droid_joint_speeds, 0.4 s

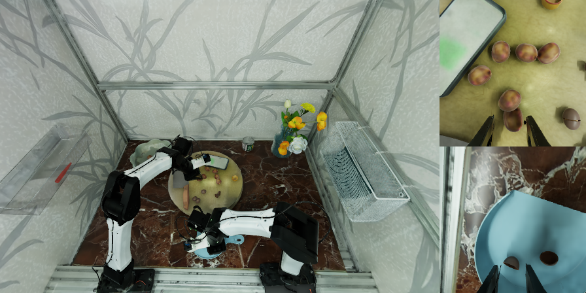R joints 67 97 57 -45 -5 -36, 105 -25 43, -4 12 -99, 98 22 -1, 31. L joints -24 122 98 -44 20 43, 417 39 91, 15 -47 -87, -95 -30 0, 35. Camera -112 -62 888, 67 -1 -75, -3 -100 -2

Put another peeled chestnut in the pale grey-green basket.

[0.00, 0.00, 0.00, 0.00, 0.00, 0.00, 0.69, 0.00, 0.00, -0.03, 0.04, 0.02, 0.00, 0.64]
